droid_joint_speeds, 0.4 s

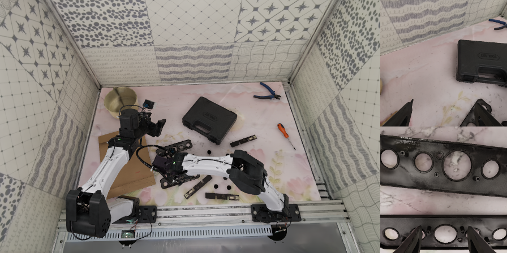R joints 73 125 96 -54 11 55, 160 109 24, 20 5 -98, 29 -96 1, 55. L joints -9 68 46 -8 16 10, 363 201 202, 77 -41 -49, -47 -88 1, 75. Camera -139 38 977, 51 2 -86, -1 -100 -2

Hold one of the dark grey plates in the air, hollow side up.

[0.00, 0.00, -0.01, 0.00, 0.00, 0.00, 0.40, 0.00, 0.00, 0.00, 0.00, 0.00, 0.00, 0.19]
